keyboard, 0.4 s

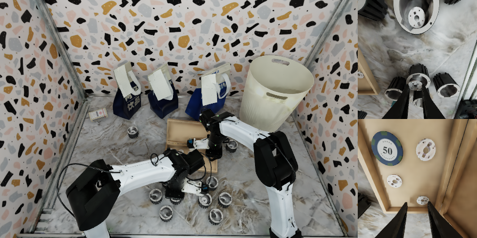R 161 843 473, -2 100 -1, 12 1 99, 41. L 6 810 292, 3 100 2, -13 2 -99, 24. Camera 868, 1 78 63, 100 -2 0

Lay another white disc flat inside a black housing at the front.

R> f2 L> s1 x11
